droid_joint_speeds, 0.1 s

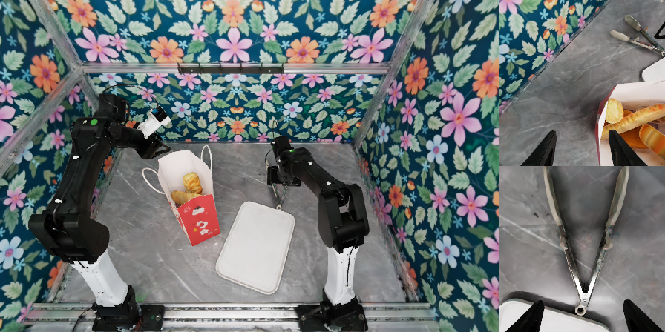R joints 16 116 94 -50 6 19, 444 -182 100, 33 -1 -94, -4 -100 -1, 77. L joints 1 105 118 -66 30 42, 448 225 305, 49 -48 -73, -76 -64 -10, 51. Camera -117 -53 890, 63 0 -78, 0 -100 0

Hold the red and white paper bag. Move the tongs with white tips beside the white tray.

[0.01, 0.01, 0.02, -0.04, 0.02, 0.02, 0.19, -0.04, 0.16, 0.25, -0.05, 0.03, 0.14, 0.45]
